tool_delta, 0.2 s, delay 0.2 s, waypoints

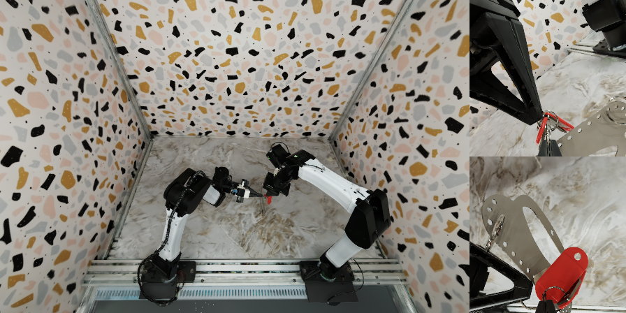R 159 720 406, -29 96 1, 89 27 -37, 2. L 126 745 411, 95 0 -30, -25 56 -79, 2. Camera 874, 2 76 64, 100 -3 0

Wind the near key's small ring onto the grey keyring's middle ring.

R501499500501490499498 L500501499498503510498
